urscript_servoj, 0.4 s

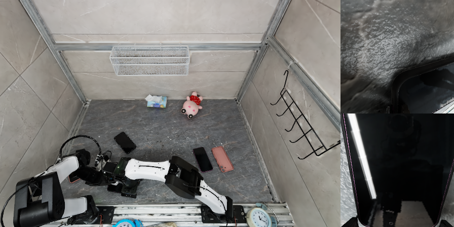R joints 75 131 106 -66 1 -7, 119 118 25, 0 -1 -100, 99 -15 0, 73. L joints 14 76 30 -56 27 26, 141 263 17, -7 -49 -87, -12 -86 49, 13. Camera -117 -57 888, 64 -1 -77, -1 -100 0
servoj([1.3081, 2.2881, 1.8472, -1.1447, 0.0114, -0.1246]) # right
rq_move(51) # right
servoj([0.2530, 1.3288, 0.5228, -0.9692, 0.4766, 0.4457]) # left
rq_move(218) # left

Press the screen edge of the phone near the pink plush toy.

servoj([1.3079, 2.2871, 1.8467, -1.1445, 0.0109, -0.1247]) # right
rq_move(52) # right
servoj([0.2355, 1.3431, 0.4800, -0.9192, 0.4088, 0.4448]) # left
rq_move(255) # left
